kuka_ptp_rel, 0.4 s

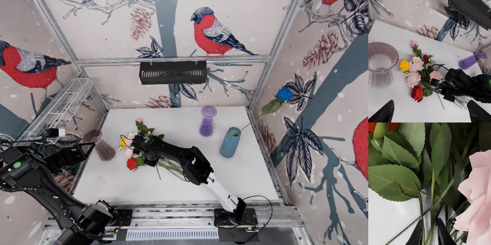R joints 58 139 123 -65 6 -14, 282 119 40, 15 8 -99, 94 -32 12, 21. L joints 57 59 79 -88 61 34, 205 347 336, 82 -33 -47, -9 -88 46, 94. Camera -120 -74 871, 64 1 -77, -1 -100 -2

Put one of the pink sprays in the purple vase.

R: PTP_REL {A1 -0.02, A2 0.13, A3 0.22, A4 -0.12, A5 -0.01, A6 -0.02}
R: GRIP(20.9)
L: GRIP(93.9)
